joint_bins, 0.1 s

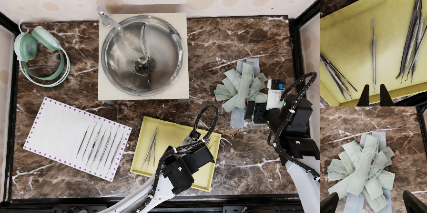R joints -5 89 54 -16 -3 -5, 401 -332 115, 63 0 -78, 1 -100 1, 94. L joints -60 117 91 -59 -3 -25, 208 -42 73, 8 -4 -100, -57 -82 -1, 14. Camera 282 2 885, 13 1 -99, -1 -100 -2

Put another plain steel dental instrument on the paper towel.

128 128 128 128 128 128 255 129 132 127 133 129 128 57
